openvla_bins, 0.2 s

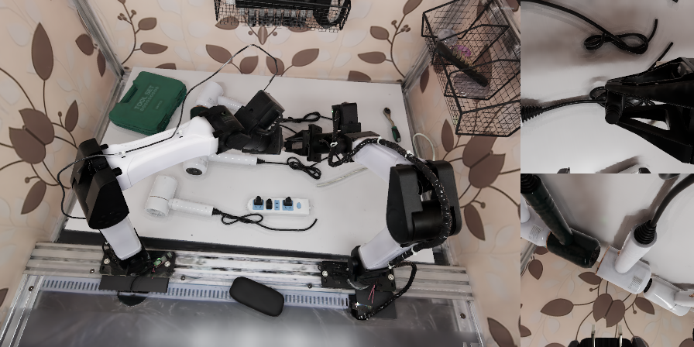R 87 -84 842, -81 -2 59, -5 100 -3, 27. L 37 -80 769, 42 2 91, 91 4 -42, 38. Camera 833, 1 -47 -88

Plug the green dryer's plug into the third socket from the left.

128 128 128 128 128 129 45 128 128 128 128 128 128 105
